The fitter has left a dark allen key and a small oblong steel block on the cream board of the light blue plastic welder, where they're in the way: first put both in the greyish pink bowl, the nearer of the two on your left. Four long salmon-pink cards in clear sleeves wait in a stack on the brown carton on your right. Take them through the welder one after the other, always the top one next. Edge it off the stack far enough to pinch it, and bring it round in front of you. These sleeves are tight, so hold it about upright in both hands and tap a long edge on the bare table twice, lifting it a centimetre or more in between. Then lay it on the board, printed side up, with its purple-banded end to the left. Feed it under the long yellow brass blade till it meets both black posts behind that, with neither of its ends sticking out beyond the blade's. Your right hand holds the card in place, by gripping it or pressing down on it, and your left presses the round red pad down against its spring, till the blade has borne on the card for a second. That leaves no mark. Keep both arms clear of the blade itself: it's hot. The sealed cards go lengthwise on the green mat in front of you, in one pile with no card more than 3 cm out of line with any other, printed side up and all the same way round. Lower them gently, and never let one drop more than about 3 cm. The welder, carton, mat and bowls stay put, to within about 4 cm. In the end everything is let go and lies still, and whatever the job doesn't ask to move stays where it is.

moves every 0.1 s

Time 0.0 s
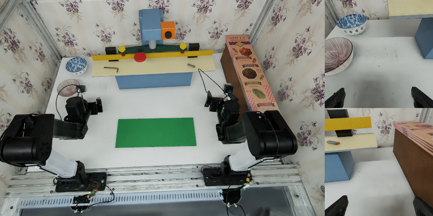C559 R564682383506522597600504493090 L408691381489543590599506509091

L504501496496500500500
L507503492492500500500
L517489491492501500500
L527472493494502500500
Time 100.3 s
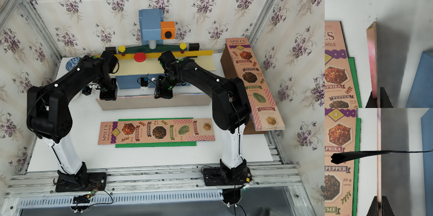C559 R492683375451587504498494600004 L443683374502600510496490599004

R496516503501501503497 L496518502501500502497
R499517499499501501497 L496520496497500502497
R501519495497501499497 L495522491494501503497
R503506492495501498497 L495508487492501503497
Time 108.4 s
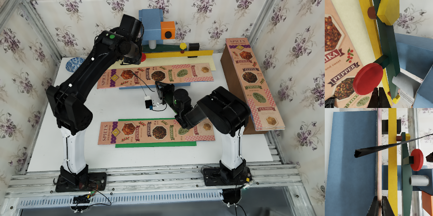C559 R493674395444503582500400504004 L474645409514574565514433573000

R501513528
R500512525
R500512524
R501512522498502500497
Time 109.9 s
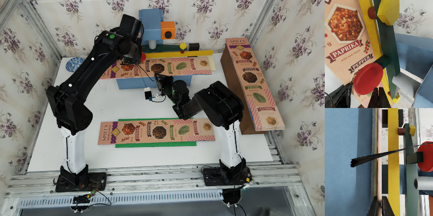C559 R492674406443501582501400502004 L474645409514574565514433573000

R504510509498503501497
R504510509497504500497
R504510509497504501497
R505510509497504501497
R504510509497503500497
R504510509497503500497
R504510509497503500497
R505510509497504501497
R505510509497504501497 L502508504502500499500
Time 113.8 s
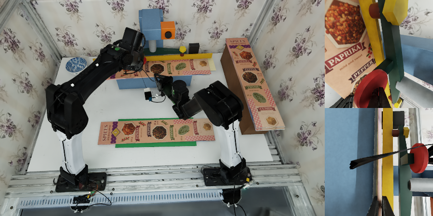C559 R491675406442501582501400502004 L475655411514570570513429569000

R505507509498504501497 L500514494495501501500
R505507509498504501497 L500512494495501501500
R506507509498504501497 L500512494495501501500
R506507509498504501497 L499512494495501501500
R506508509498504501497 L499512494495501501500
R506507509498504501497 L500512494495501501500
R505507509498504501497 L500512494495501501500
R505508509498504501497 L500512494495501501500
R506508509498504501497 L500512494495501501500
R505508509498504501497 L500512494495501501500
R505507509498504501497 L500512494495501501500
R506508509498504501497 L496498487491501503500
R505507509498504501497 L492483481488501505500
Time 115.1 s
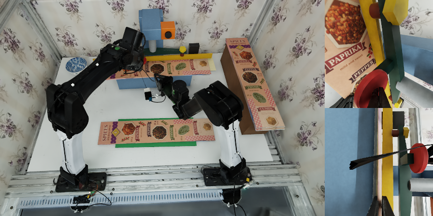C559 R491675406442501582501400502004 L475655411514572568513430570000

R506507509498504501497 L480467472488498503500
R506507509498504501497 L467455464491495501500
R505507509498504501497 L449466449491492501500
R505507509498504501497 L433470439492489501500
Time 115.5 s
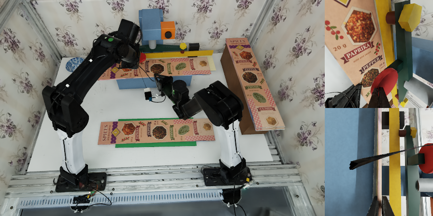C559 R491675406442501582501400502004 L469651402511581558514441580000

R507505504498505501497 L422473432493486501516
R508503499499506502497 L424466438498486499516
R509500485499507502497 L435461449504487497529
R511498470498507502497 L443462456506489497517
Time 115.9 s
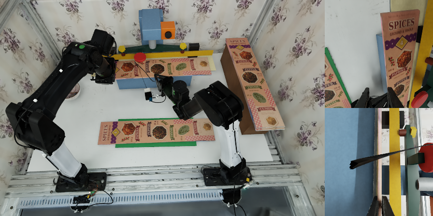C559 R492675405443501582501400502004 L447653382502590544506456589024

R514496450496507502497 L457465470509491498525
R510495436495505502497 L468467481510493498517
R508495428494504502497 L482468494512495498510
R510495426494504503497 L491469501513497498500
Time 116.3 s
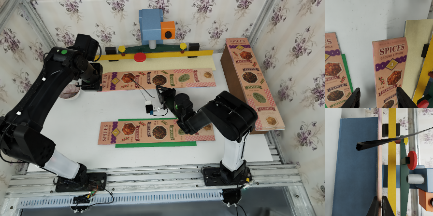C559 R494673383443506582499400507004 L435651372498592540498460592049

R512500427493506504497 L496468504514498498500
R514505429492508504497 L497467505514499498500
R513515434491509505497 L496466505515499498500
R514522438490511505497 L496466505515499498500
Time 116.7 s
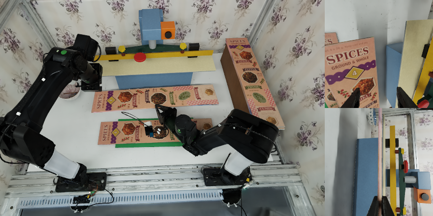C559 R493675357441511580500401514004 L435650372499591541498459591049

R514530444489511504497 L497468506514499499500
R514533448488510504497 L497476505511499499500
R513534456487509503497 L498486506507499500500
R510537461485507503497 L499492506504499501500
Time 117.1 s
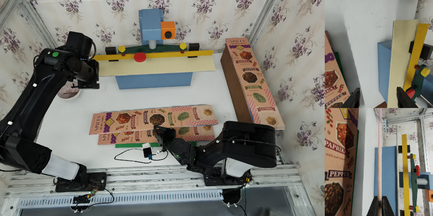C559 R491684337440520577500403525004 L435644373500587550496450587049

R510535478485506501497 L499496504
R511535492486505499497 L499497503
R513525501491506499497
R511516502494505500497
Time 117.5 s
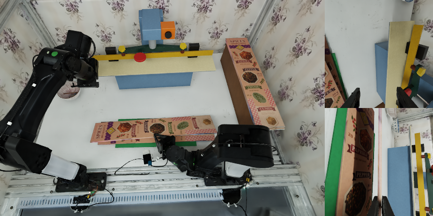C559 R492692333441530575499407536004 L434643374499586552496448585049

R509509501497504501497
R508506501498503501497 L501502500
R508505501499503501497 L501502500
R508505501499503501497 L500502500
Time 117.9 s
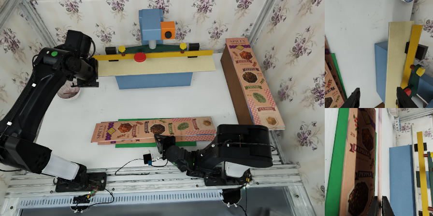C559 R492694332441531575499408538004 L434643374499585552496448585049

R507504501 L500502500
R505501501 L500503500
R502497501 L501503499
R502497501 L500502499
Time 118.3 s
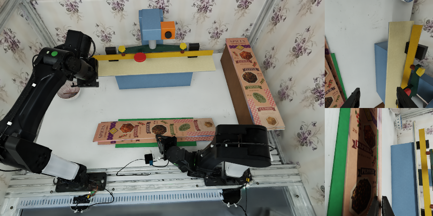C559 R494695333442532575500408539004 L434643374499585552496448585049

R501498501 L500502499
L500502499
L500502499
hold
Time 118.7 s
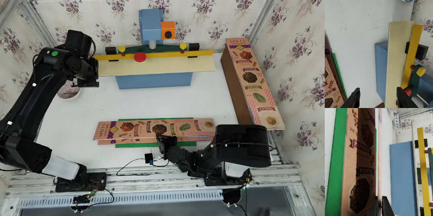C559 R494694333443531576502408538004 L434643374499586552496448586049

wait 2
R499501500500500501497
R498502500500500502497
R498506499
R498508498499500501497
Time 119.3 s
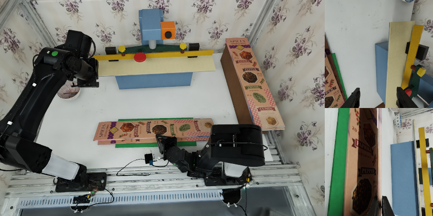C559 R494696333443531576501408538004 L434643374499586551496449586049

R500514497496499500508
R501517495493499499500
R501520493488498498514
R501522492484498498500
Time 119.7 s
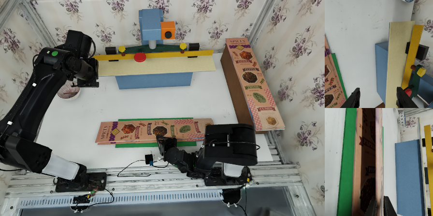C559 R494700332444536575500410543012 L434643374499586551496449586049

R500522493482497497500
R497514496483497499494
R494508500486498501500
R493505501488498502504
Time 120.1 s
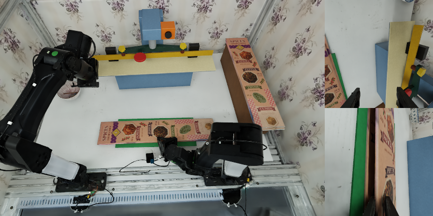C559 R495704332444545570499416554012 L434643374499586551496449586049

R494504501491498501508
R495500502494499501505
R494498501496499502500
R494497500497498502500
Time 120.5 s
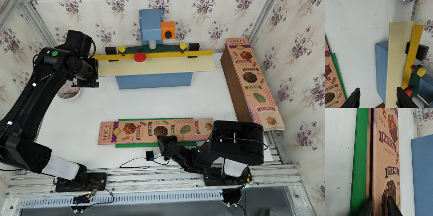C559 R495706333445549567499419559018 L434643374499586551496449586049

R494497499498498502500
R494497499498498501500
R494496499
R494496499
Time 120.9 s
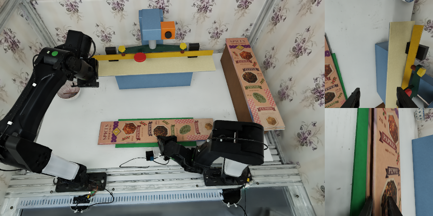C559 R495706333444550567499419559018 L434643374499586551496449586049

R495496499
R497498499
hold
hold
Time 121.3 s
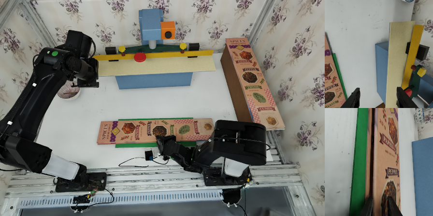C559 R494705332443550565499420560018 L434643374499586551496449586049

hold
hold
hold
R501498501500501500505
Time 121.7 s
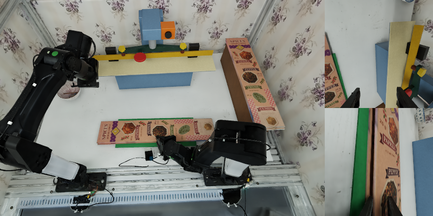C559 R494705332443550565499420560019 L434643374499586551496449586049

R502498501500502500505
R502498497500503500509
R503499493500503500507
R504502488500503498500
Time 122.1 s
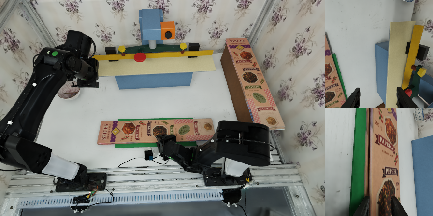C559 R494704331444550566501421561029 L434643374499586551496449586049

R504503482500503498500
R507504481500503495500
R510504482501503494500
R519496490501507492500
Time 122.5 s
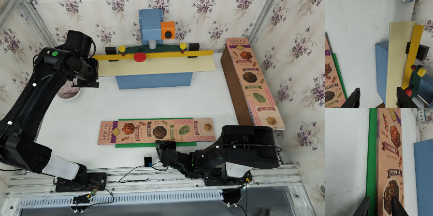C559 R494704325444552565499421562029 L434643374499586551496449586049

R528490497501510491500
R536476503501514492500
R541469505502516492500
R549466514502520493511
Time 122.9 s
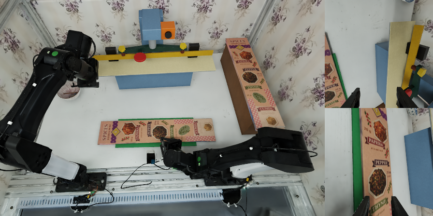C559 R500691325450550571508422562032 L434643374499586551496449586049

R556467523501523494511
R562472535501527495516
R564475544500529497511
R564479550500530498516
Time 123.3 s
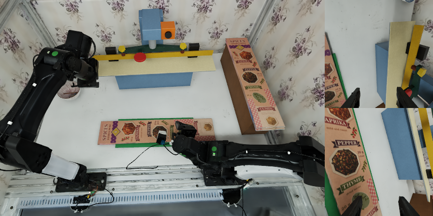C559 R513679334466548581526423558050 L434643374499586551496449586049

R562479552500530500511
R560480553500530501517
R557480554500529502511
R556483555500530503516
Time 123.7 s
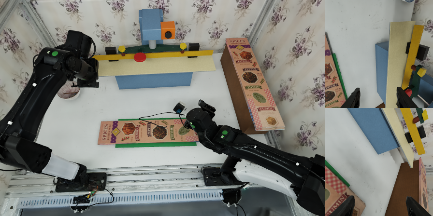C559 R538670356502546589554425538073 L434643374499586551496449586049

R556486558500531503511
R554491559500532504514
R554493559501533505509
R553496558502535506505
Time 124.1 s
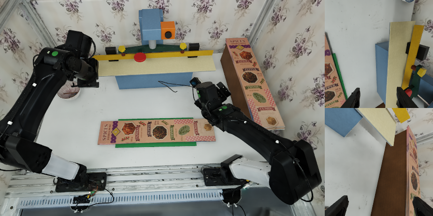C559 R557669374534550579566427517089 L434643374499586551496449586049

R553498558502537506500
R553503555502537504500
R553507551500536503500
R554512543499532502500
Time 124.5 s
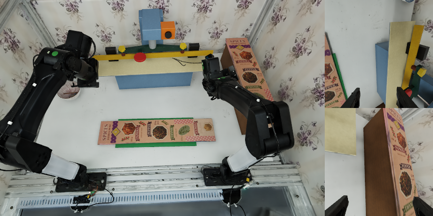C559 R573668396558552563573432489089 L434643374499586551496449586049

R554515538499529502500
R548520522498521501500
R541523510498515499500
R528522499496509498500
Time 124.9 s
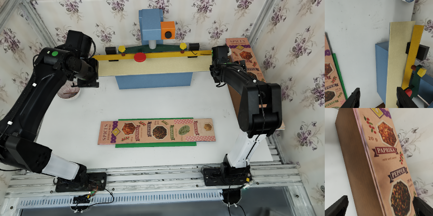C559 R588671404568554549571435473089 L434643374499586551496449586049

R519519498496506498500
R510514499497503497500
R505511500497502497500
R502511500497501497500
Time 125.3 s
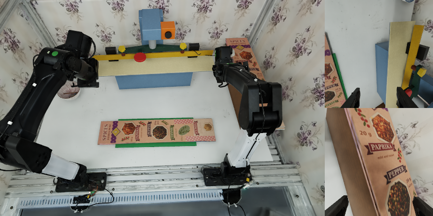C559 R591673404570554547570435471089 L434643374499586551496449586049

R502511500497501497500
R502511500497501497500
R502511500497501497500
R502510499497501498500
